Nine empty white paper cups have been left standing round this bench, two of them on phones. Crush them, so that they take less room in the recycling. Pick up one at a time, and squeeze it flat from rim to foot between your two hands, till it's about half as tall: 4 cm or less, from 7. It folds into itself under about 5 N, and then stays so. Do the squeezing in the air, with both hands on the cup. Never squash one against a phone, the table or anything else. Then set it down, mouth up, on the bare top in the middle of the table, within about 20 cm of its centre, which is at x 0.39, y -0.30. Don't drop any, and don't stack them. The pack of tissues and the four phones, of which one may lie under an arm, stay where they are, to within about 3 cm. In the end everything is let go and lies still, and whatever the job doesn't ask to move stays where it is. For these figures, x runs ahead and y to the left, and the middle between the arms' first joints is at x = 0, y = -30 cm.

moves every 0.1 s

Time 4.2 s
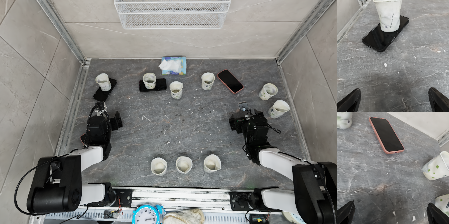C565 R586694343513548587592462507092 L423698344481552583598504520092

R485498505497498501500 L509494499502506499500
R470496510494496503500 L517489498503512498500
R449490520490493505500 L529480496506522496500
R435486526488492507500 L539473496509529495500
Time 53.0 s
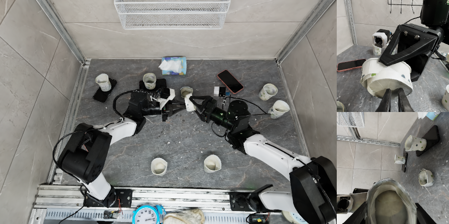C565 R520660341421516559519598499056 L516662336599505510510490401012

R482499487498491502500 L515480495508505496500
R482498487498491502500 L515480495508505496500
R482498486498491502500 L515479495508505496500
R482498486499491502500 L515479495509505496500
R482497486499491502500 L515479495509505496500
R489498490498491502500 L503485495509505496500
R495498493498491502500 L492492496508505496500
R500498496499490502500 L481498496509505496500
R507499499498491502500 L471506497508504497500
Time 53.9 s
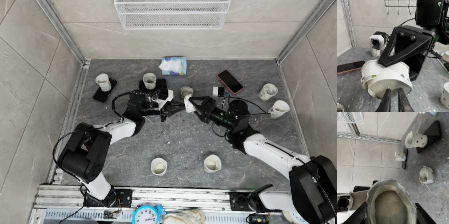C565 R519661340418517555519598498056 L514662335600503508508493401012

R511504508501492493500 L463509505503498500500
R514506516505493484500 L460509511498493503500
R513511520508492475500 L453506518493486507500
R513519520509491469500 L446504521490480510500
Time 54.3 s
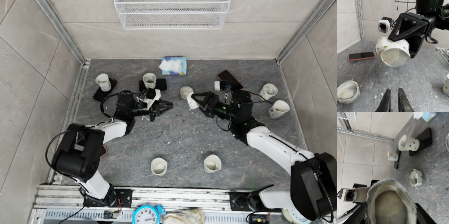C565 R523662346419527552533594504056 L501667340598507518518488402012

R516528519507491465500 L440503525488476513500
R518533518506491463500 L438509527484473515500
R521534518506492462500 L439517527480472516510
R523534518507492461500 L439517528480471516510
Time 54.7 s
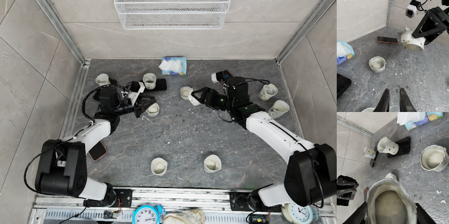C565 R527669353428549549563577515056 L482669348588525541546478414018

R525533518507492461500 L438513529481471516520
R526531519507493460500 L438510528482470516515
R527531520507493460500 L437508527482470517523
R527530521508493460500 L437507525482470517516
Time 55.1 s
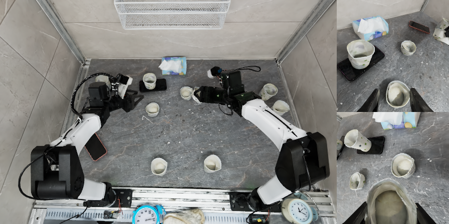C565 R533678360448569549585547524056 L464673357567547557573473437046

R526539519508493462500 L435506525482470517523
R523548517507493463500 L434508525482469516515
R518553512506495469500 L432513525480468516523
R514551510505496474500 L430518524478468515516
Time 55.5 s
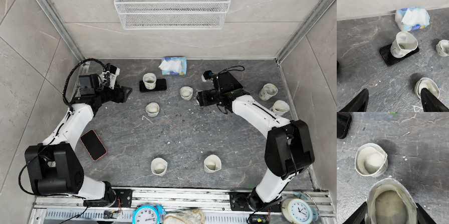C565 R539694364470582549593514533056 L446675367540565564591479465075

R509537509506498483500 L428518523478467515520
R507529507506499489500 L426516522479467515512
R506518505504500494500 L430513519480469514507
R504509504503501497500 L433512517481471513500
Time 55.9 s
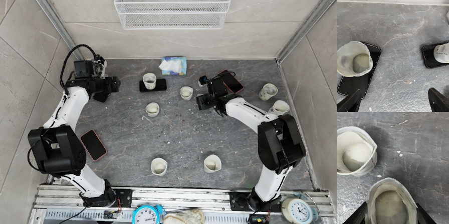C565 R540702365479583551593502536056 L427679377511580559599490496091

R503503503 L443511511484476511500
R502503501 L451510507486480510500
R502504499 L467507499490486506500
R502505499 L480503497494491504500
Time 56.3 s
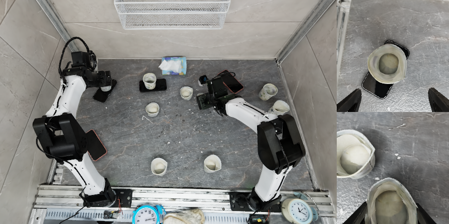C565 R540702366480582553593500536056 L415682381495587550599498513091

R501504498 L488501495496495502500
R501502499 L491498498498496502500
R500502500 L492497500499497501500
R500501500 L492496501
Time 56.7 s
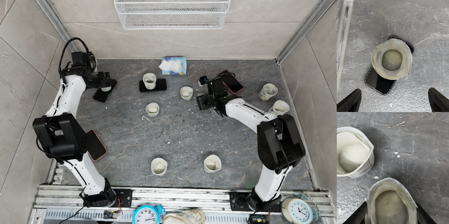C565 R541702366480582553593500536056 L414683379493588547599500516091

L493497502
L495500501
L497502500
L500502500
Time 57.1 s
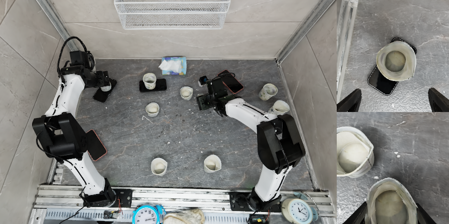C565 R541703366480583553593500536056 L412682380491588547598501517091

hold
hold
hold
hold
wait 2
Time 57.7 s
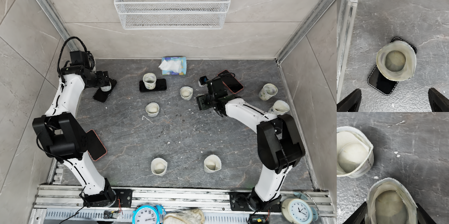C565 R541703366480583553594500535056 L412682380491588547598501518091

R500500500500500500524 L500501503
R500500500500500500524 L500503505
R500500500500500500515 L500504506
R500499500 L501506506
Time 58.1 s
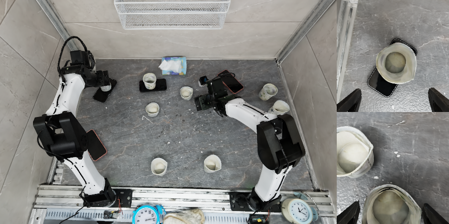C565 R541703366480583553594500535079 L412683381491588547598501518091

R500498500 L501507507
R500498500 L501505507
R500495500 L501504508
R500492500 L501503509
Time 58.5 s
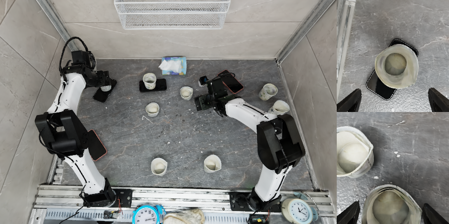C565 R541703366480583553594500535079 L412685382491588546598500518091

R500490500 L501503509
R500487500 L501504509
R500483501 L501505509
R499481502 L501504509
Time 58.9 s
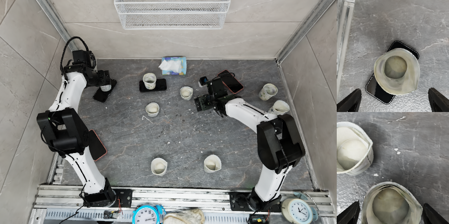C565 R541703365481584551594500535079 L412686383491589545598500518091

R499478503 L501504509
R499476503 L501504510
R499474503 L501503510
R499472503503500501500 L501503511
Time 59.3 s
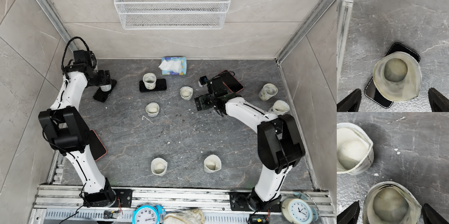C565 R541702365481584550594500535079 L411688385491589545598500518091

R499470503503500501500 L500504511
R499469503503500501500 L500503511
R499467504504500502500 L501504510
R499466503504500502500 L501504510
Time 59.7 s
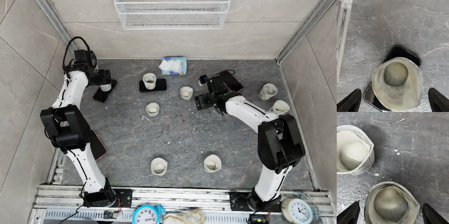C565 R541701365481585549594500535079 L411689387491589545598500518091

R499466503504500502500 L501503510
R499465503504500502500 L501503510
R499464503505500502500 L501503510
R499465503504500502500 L501503509
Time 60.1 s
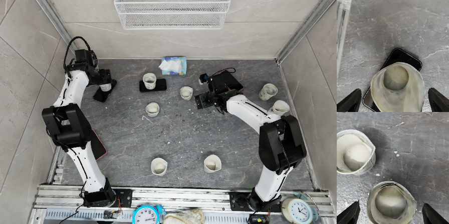C565 R541698365481585549594500535079 L411690389491589545598500518091

R499465503504500502500 L501503509
R499465503504500502500 L501503508
R499466502504500502500 L501502508
R500466501504500502500 L501501507502501501495
